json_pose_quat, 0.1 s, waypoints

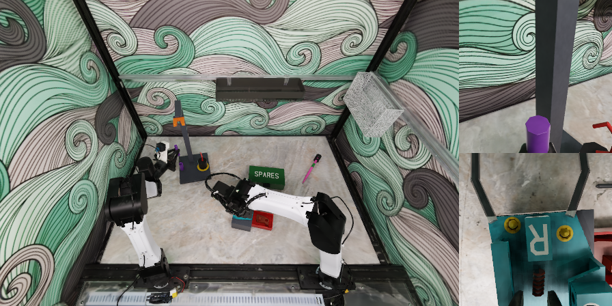R 232 6 89, 30 -8 -95, -28 -96 -1, 19. L 494 307 161, 88 -47 -2, -47 -88 -1, 13. Camera -123 49 879, 64 1 -77, 0 -100 0
{"right": {"position": [0.232, 0.006, 0.089], "rotation": [0.019, 0.978, -0.140, 0.156], "gripper": 0.019}, "left": {"position": [0.494, 0.307, 0.161], "rotation": [0.167, 0.694, -0.175, 0.679], "gripper": 0.013}}

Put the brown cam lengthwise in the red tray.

{"right": {"position": [0.236, 0.001, 0.073], "rotation": [0.021, 0.978, -0.140, 0.153]}, "left": {"position": [0.492, 0.310, 0.150], "rotation": [0.167, 0.695, -0.176, 0.677], "gripper": 0.000}}
